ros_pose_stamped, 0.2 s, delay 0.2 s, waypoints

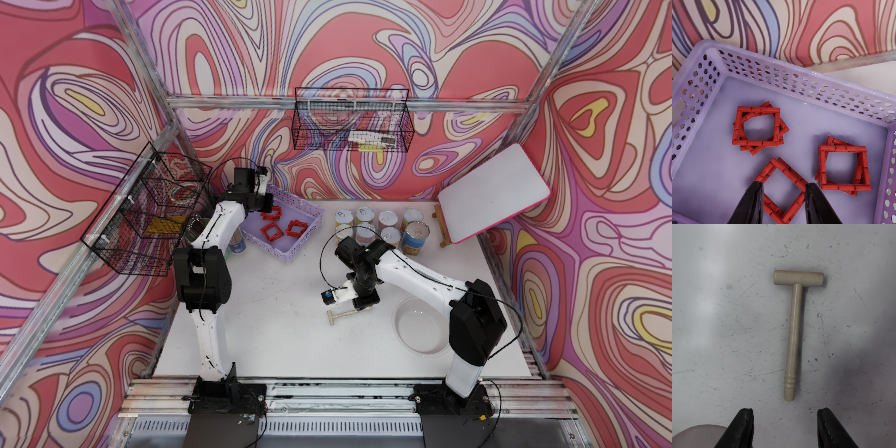R 238 -51 113, -3 11 -99, 95 30 0, 37. L 584 262 175, 69 -14 -71, -19 -98 0, 27. Camera -101 17 896, 63 0 -78, 0 -100 1
right_pose: {position: {x: 0.2379, y: -0.0507, z: 0.1126}, orientation: {x: -0.590, y: -0.805, z: -0.037, w: 0.046}}
right_gripper: {position: 0.0366}
left_pose: {position: {x: 0.5842, y: 0.2623, z: 0.1749}, orientation: {x: 0.921, y: -0.090, z: 0.378, w: 0.038}}
left_gripper: {position: 0.0269}

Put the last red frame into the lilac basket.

right_pose: {position: {x: 0.2385, y: -0.0494, z: 0.1122}, orientation: {x: -0.591, y: -0.805, z: -0.038, w: 0.044}}
right_gripper: {position: 0.0370}
left_pose: {position: {x: 0.5854, y: 0.2628, z: 0.1715}, orientation: {x: 0.921, y: -0.090, z: 0.377, w: 0.040}}
left_gripper: {position: 0.0275}
